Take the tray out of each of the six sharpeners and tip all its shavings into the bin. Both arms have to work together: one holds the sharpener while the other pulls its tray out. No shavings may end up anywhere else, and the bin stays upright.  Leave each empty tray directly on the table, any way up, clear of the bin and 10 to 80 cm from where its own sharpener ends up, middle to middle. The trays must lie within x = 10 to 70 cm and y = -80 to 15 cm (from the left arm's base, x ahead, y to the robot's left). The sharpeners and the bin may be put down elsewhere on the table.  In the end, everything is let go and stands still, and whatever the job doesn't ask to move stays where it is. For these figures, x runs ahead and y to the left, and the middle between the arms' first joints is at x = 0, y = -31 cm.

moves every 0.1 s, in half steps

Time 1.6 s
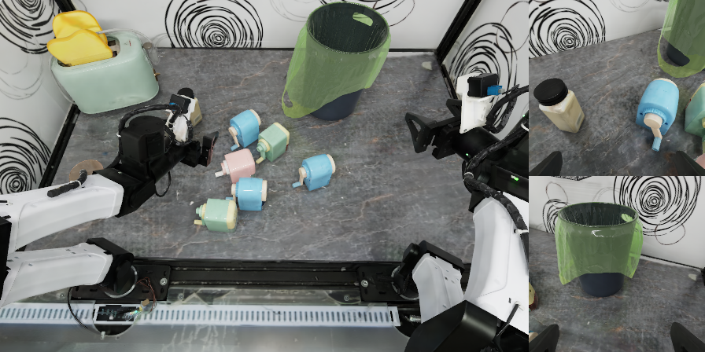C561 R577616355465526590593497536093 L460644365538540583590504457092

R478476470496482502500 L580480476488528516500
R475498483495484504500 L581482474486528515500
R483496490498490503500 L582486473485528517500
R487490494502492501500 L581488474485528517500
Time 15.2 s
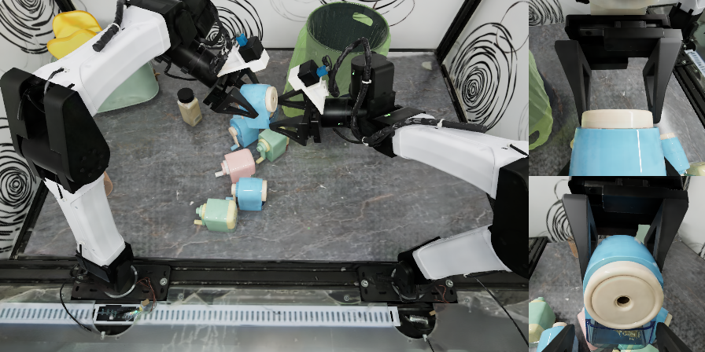C561 R501623356405526519519501598068 L494618359578558478474497403057

R503510507496506500500
R504512505496506500500
R503512502497504498500
R503512499
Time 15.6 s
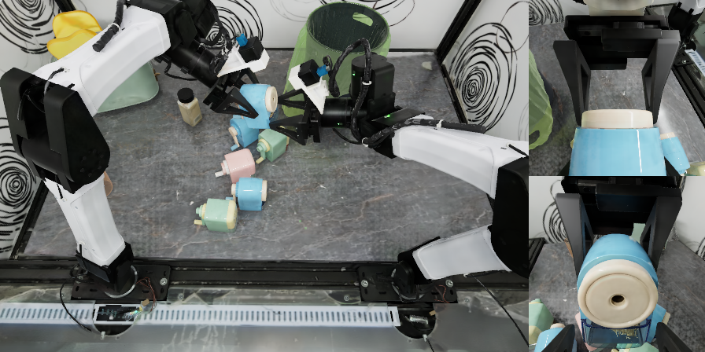C561 R501623357406526520521501598068 L494618359578558478475497403057

R503506499
R501506498
hold
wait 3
R500500500500500500495
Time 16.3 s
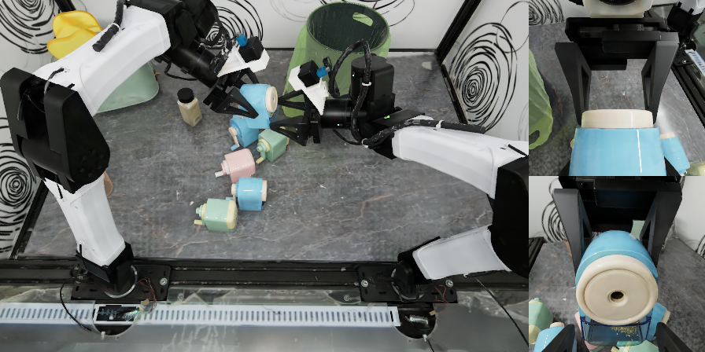C561 R501624357406526521522502598067 L494618359578558478475497403057

R500502500500500500495
R500500500500500500494
R500500500500500500494
R500498500500500500494
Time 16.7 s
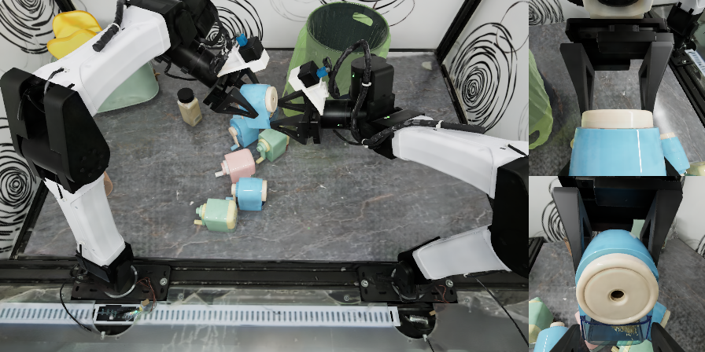C561 R501624357406526521522502598060 L494618359578558478475497403057

R500500500500500500494
R500500500500500500494
R500498500500500500494
R500500500500500500494
